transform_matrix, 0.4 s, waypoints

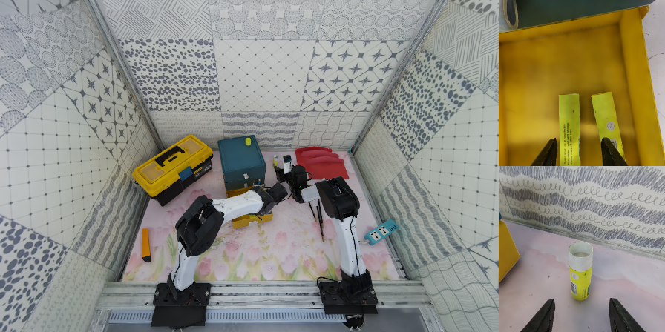R 580 -110 51, 89 37 -26, 38 -92 0, 46. L 328 28 74, 46 14 -88, 10 -99 -11, 36. Camera -110 63 901, 63 -1 -77, -1 -100 0
right matrix: 0.238 0.383 0.893 0.580 0.098 -0.924 0.370 -0.110 0.966 -0.001 -0.257 0.051; gripper: 0.046
left matrix: 0.881 0.098 0.463 0.328 0.037 -0.990 0.139 0.028 0.472 -0.106 -0.875 0.074; gripper: 0.036

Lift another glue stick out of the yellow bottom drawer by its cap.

right matrix: 0.245 0.391 0.887 0.580 0.107 -0.920 0.376 -0.110 0.964 0.003 -0.267 0.047
left matrix: 0.875 0.105 0.473 0.327 0.026 -0.985 0.170 0.033 0.483 -0.136 -0.865 0.080
